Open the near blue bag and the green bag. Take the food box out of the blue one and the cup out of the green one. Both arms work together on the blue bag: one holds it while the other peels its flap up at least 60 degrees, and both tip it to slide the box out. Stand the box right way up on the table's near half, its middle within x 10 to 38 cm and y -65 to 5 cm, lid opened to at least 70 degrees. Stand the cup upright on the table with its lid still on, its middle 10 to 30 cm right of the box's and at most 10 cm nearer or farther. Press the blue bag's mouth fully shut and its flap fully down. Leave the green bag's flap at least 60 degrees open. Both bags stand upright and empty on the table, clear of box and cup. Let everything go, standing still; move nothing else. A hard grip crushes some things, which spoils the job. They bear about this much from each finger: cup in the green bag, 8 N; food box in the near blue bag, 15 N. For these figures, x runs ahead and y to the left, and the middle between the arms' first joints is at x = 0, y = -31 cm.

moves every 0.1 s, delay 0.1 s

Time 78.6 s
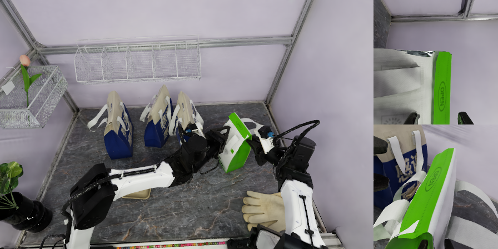C550 R558651356448527581580482558013 L537643360569505572504400502039

hold
hold
hold
hold
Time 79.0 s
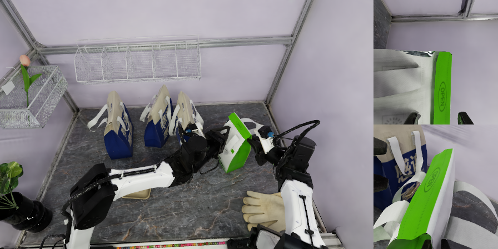C550 R558651357448527581580481557008 L537643360569505572504400502039

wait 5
L511501505500498500500
L523502510500497500500
L529500512500497500500
L528496509
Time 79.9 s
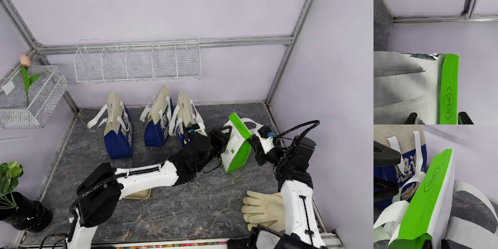C550 R558651357448527581580481557008 L540644362568505573505400503039

L521491506
R497500498 L520492502
R495500497499497502500 L518490497
R493500497499496503500 L516486495
